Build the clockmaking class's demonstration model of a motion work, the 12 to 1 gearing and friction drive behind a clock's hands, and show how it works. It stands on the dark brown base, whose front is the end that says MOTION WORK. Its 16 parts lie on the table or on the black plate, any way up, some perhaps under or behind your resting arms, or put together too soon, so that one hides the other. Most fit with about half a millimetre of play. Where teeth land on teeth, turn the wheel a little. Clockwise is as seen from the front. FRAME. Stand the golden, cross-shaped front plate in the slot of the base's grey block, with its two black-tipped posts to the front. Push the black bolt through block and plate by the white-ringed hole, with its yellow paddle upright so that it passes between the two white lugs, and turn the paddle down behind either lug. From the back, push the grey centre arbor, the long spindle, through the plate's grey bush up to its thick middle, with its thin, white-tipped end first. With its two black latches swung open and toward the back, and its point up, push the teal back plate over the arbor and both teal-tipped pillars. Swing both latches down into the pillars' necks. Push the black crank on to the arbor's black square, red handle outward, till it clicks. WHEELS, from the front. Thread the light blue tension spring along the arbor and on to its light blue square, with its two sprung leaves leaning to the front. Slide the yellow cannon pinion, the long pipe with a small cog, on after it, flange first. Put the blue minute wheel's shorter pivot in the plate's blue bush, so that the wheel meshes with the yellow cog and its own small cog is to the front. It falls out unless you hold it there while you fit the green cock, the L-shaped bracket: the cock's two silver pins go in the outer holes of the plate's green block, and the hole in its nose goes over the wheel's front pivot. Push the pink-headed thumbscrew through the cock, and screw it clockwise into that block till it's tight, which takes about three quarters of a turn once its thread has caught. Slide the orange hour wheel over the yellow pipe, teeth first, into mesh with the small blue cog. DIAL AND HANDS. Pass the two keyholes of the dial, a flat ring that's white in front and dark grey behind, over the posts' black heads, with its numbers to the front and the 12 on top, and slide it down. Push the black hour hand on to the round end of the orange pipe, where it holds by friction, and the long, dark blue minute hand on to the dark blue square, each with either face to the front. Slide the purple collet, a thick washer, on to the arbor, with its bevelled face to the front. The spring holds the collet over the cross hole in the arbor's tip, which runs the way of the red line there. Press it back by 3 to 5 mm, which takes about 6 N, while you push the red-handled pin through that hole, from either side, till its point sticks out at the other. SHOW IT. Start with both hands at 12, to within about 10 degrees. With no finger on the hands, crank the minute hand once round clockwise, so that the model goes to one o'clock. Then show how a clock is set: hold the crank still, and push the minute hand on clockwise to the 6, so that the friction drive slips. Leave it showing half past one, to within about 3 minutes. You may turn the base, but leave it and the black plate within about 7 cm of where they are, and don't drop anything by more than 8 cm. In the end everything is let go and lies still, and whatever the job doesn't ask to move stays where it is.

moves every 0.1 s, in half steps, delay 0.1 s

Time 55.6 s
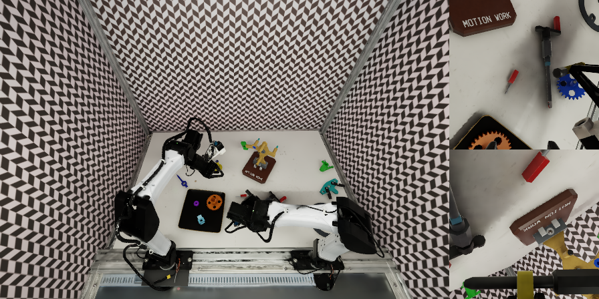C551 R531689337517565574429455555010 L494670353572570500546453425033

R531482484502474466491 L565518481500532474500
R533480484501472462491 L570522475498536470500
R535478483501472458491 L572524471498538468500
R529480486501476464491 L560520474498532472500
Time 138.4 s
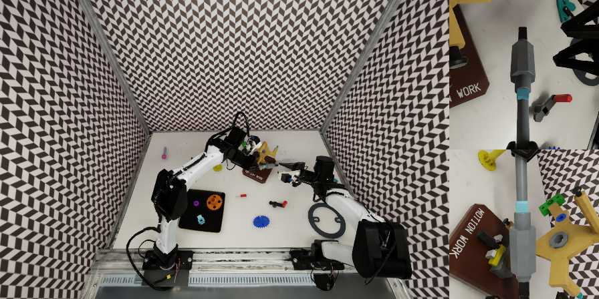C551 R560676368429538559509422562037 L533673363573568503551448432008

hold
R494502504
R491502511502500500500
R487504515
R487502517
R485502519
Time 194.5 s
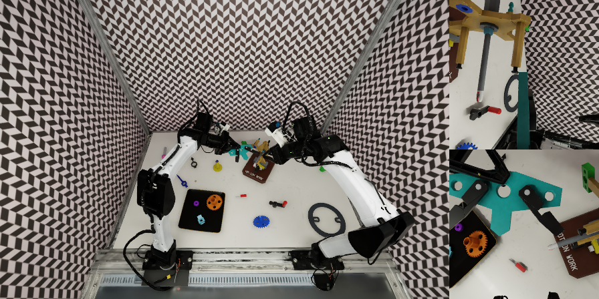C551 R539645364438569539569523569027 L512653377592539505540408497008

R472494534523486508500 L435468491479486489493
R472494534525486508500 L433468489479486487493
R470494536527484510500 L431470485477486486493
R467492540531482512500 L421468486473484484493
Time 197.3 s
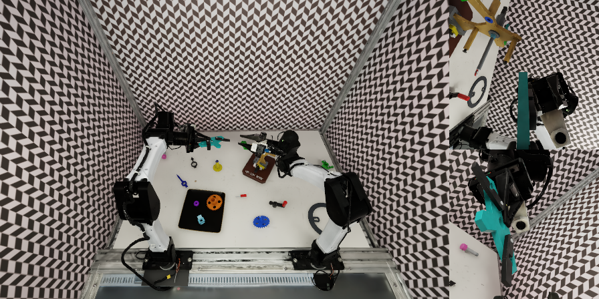C551 R512640379402488517520417553027 L482643379594527520520407530008

R468532470553488508500
R474526474543492507500
R474516478531494508500
R475504482523496506500
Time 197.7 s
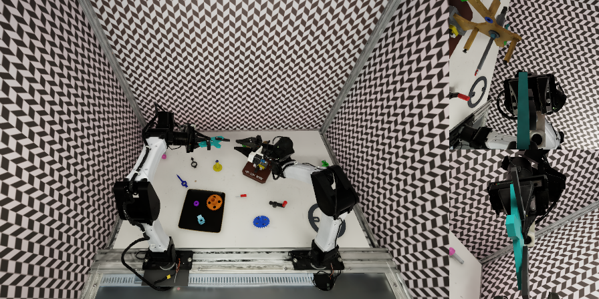C551 R509644377402483509519409536027 L482643379594527520520407529008

R473500484516498505500
R473500488510498505500
R474500494508500505500
R474500496506500504500
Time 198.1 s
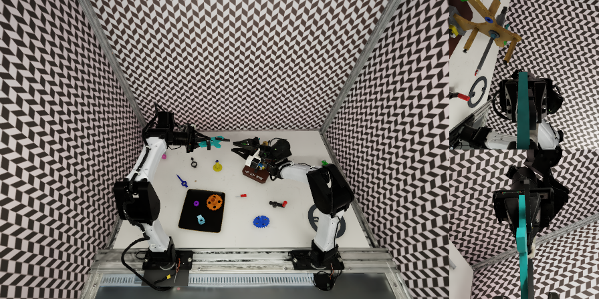C551 R505645375402481504519406528027 L482643379594527520520407529008

R474502498506502504500
R478500500
R484502501
R488504505
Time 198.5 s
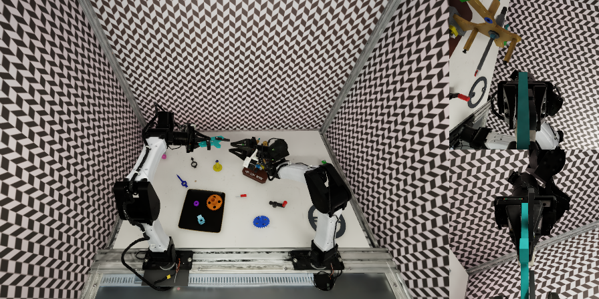C551 R503644374402481502519405525027 L482643379594527520520407529008

R490504505496504502500
R490504505496504502500
R490504505496504502500
R492504505496504502500
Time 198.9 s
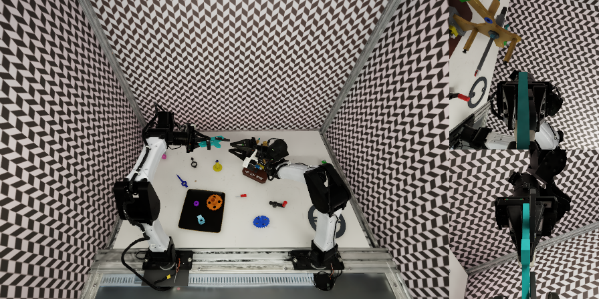C551 R503645374402481502519405525027 L482643379594527520520407529008

R494500504
R498498504
hold
hold
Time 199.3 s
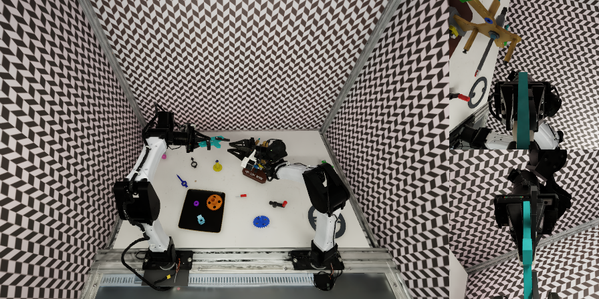C551 R502645374402480504520405525027 L482643379594527520521407529008

hold
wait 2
R484498501
R470496502498502500500
R460494503
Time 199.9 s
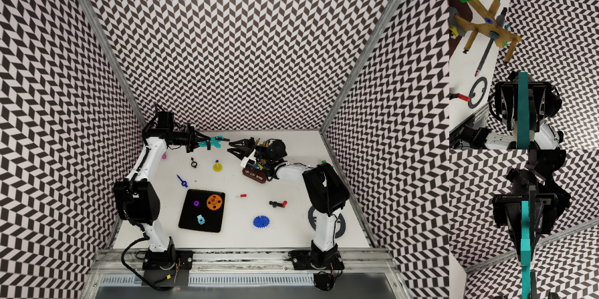C551 R500644374402479504521406525027 L482643379594527520521407529008

R462496503
R469500508
R483504511
R487506509
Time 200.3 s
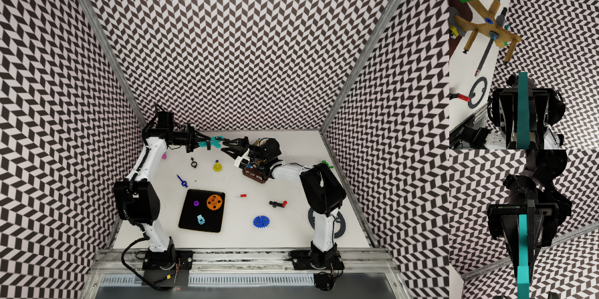C551 R494642374402479504522406526027 L482643379594527520521407529008

R486504505
R484500501
R482498499500500500500
R482500501
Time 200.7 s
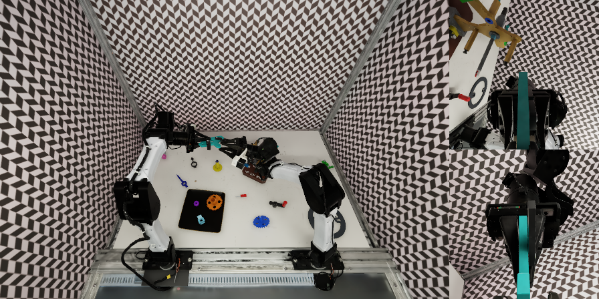C551 R492642374402479505522406526027 L482643379594527520521407529008

R486500503
R492502503
R496502502
R498504502
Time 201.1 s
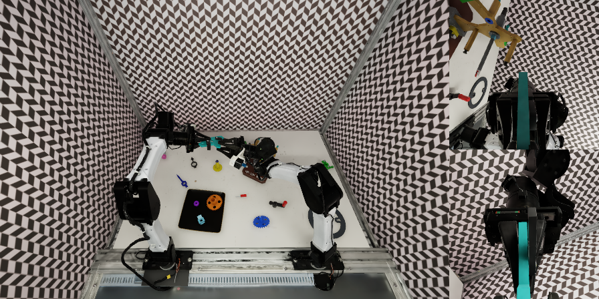C551 R491642374402479505522406526027 L482643379594527520521407529008

R500504502
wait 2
R500502502502500498474
R500502502502500498474
R500500500502498500491
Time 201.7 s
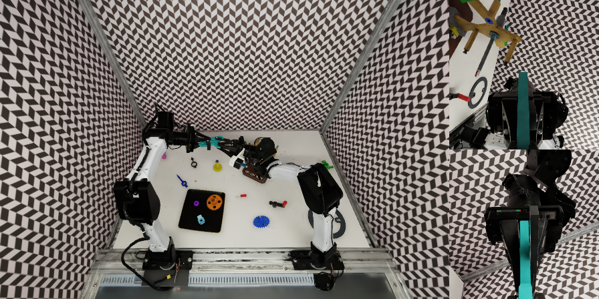C551 R490642374402479505521406526007 L482643379594527520521407529008

R500500500500498500494
R500500500500498500494
R500500500500498500494
hold
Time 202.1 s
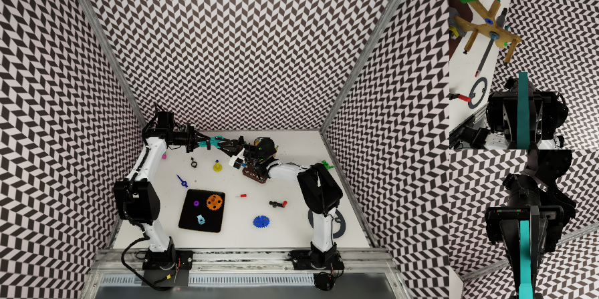C551 R490642374402479505521406526007 L482643380594527520521407529008

hold
hold
hold
L500500500498500500517
L502500500498500500517
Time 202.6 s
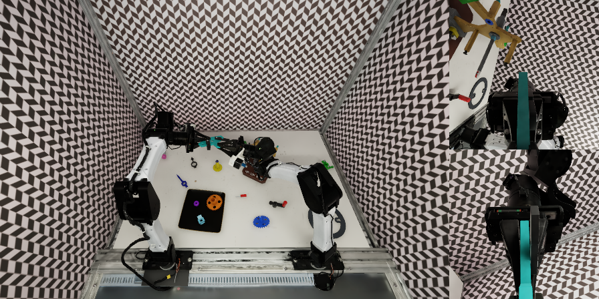C551 R490642374402479505521406526008 L482643380594527520521407529010

L502500500498500500514
R502496500
R502496500
R504494500
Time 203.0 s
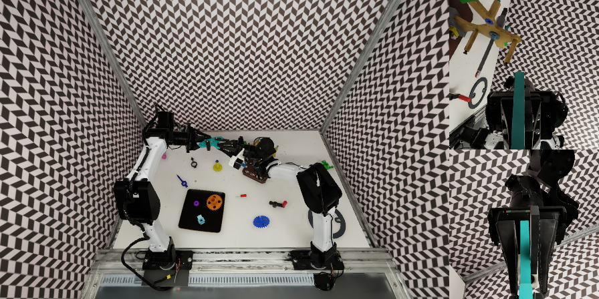C551 R490643374402480504521406526008 L482643380594527520521407529024

R502494500
R502496500
R502496500
R502496500
R502496500
R502496500
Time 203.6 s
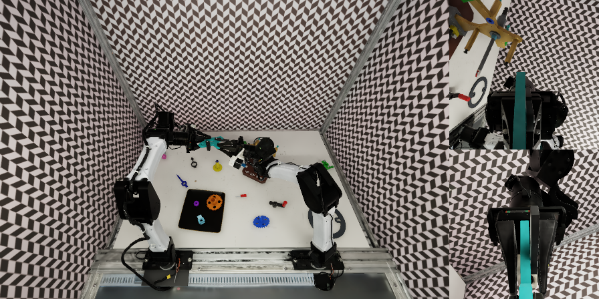C551 R490643374402480504521406527008 L482643379594527520521407530024

R502496500
R502496498
R502496498
R502496498
R502496498
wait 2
L480494495
L459488491
L463488491
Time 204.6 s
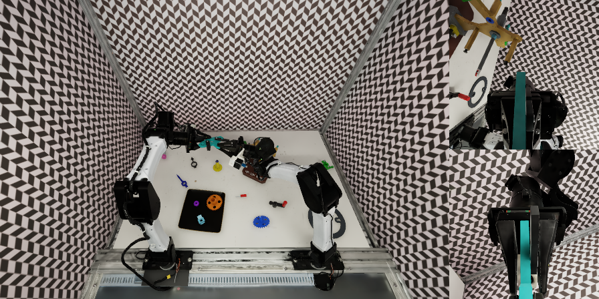C551 R490643374402479504521406526008 L482642379594528520521407530024

L455490489
L461492483
L461492483500504496500
L471492484502504496500
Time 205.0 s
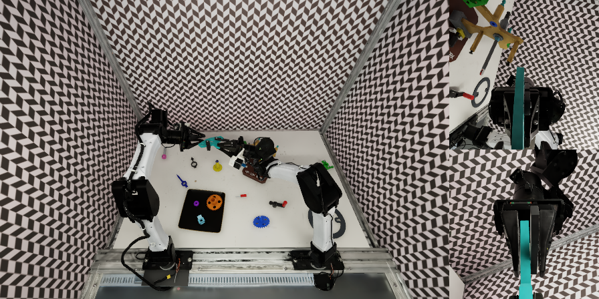C551 R490643374402479504521406526008 L474640379593529521522407530024

L477492482502504494500
L481492483502504494500
L479490487500504494500
L477490490500502494500
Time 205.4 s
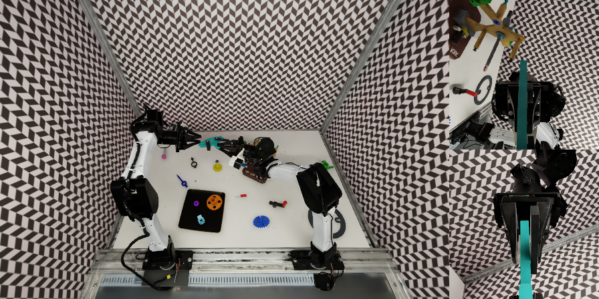C551 R490643374402479504521406526008 L471640378593530521523407530024

L479490487500502494500
L479490485500502494500
L481490487502502494500
L487490491502502494500
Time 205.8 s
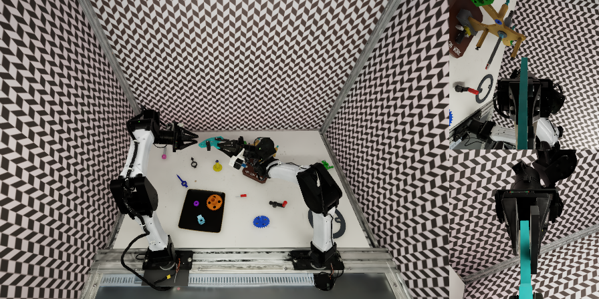C551 R490642374402479504521406526008 L469639377593530521523407529024

L491494491499502492500
L496494494499502492500
L496494496499502492500
L496492496502502494500
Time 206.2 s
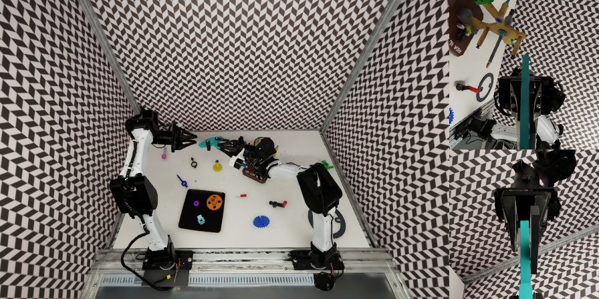C551 R490642374402479504521406526008 L468639377593530520523407530024

L496492496502502494500
L496492496
L498496498
hold
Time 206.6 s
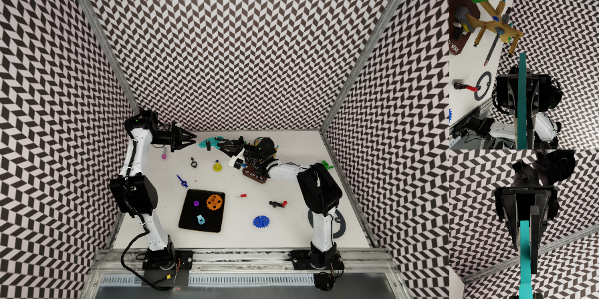C551 R490642374402479504521406526008 L467638376594528519521407529024

hold
hold
hold
R502498532492506495493
R504496562481510491493
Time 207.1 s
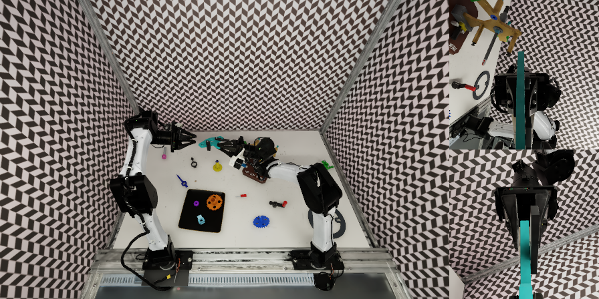C551 R490642374402479504521406526008 L468638376594527519521407529024

R504492588475514488493
R503492576479514491493
R506510580473514488493 L504512526508500501500
R506532582465514484493 L510526553516500503500
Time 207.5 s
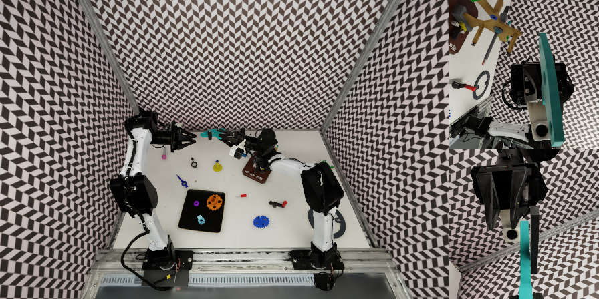C551 R492637383402482511520407530008 L468638377594527519521406529024

R509530596461514483493 L515536577522502502500
R504532578467512486493 L514530563518502503500
R512542579465512484493 L521530567520502503500
R513550577461512483493 L525524570526502504500
